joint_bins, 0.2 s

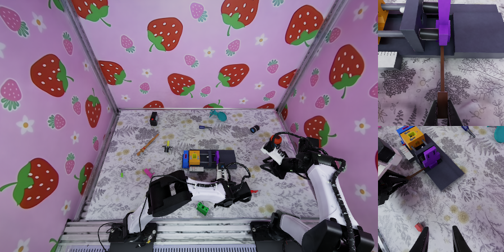R joints -19 62 53 -63 -39 -63, 233 -273 182, 42 53 -74, 78 -63 -1, 29. L joints -75 123 80 -33 -43 -69, 218 -86 37, 70 -1 -71, -2 -100 0, 12. Camera -123 66 883, 64 0 -77, -1 -100 0

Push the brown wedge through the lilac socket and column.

128 128 128 128 128 128 82 131 128 128 132 130 133 0
